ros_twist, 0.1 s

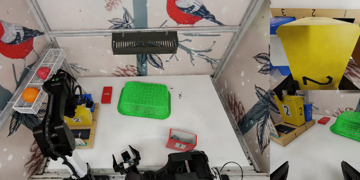R 130 134 88, 86 49 -16, 49 -87 0, 90. L 329 413 184, 6 16 -99, -100 -3 -6, 70. Camera -109 48 894, 63 2 -78, 0 -100 -3

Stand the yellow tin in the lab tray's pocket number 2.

right_twist: {linear: {x: 0.000, y: 0.000, z: 0.000}, angular: {x: 0.00, y: 0.00, z: 0.00}}
right_gripper: {position: 0.090}
left_twist: {linear: {x: 0.000, y: 0.000, z: 0.000}, angular: {x: 0.02, y: 0.00, z: 0.03}}
left_gripper: {position: 0.029}
